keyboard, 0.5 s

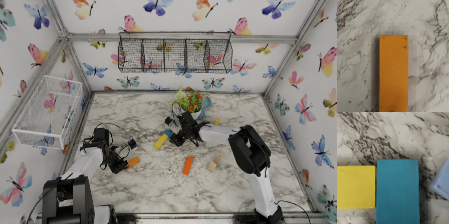R 47 867 511, -45 83 34, 59 0 80, 55. L -193 818 346, 32 92 23, 58 1 -81, 50. Camera 885, 1 79 62, 100 -2 0

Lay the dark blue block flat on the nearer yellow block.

R> x40
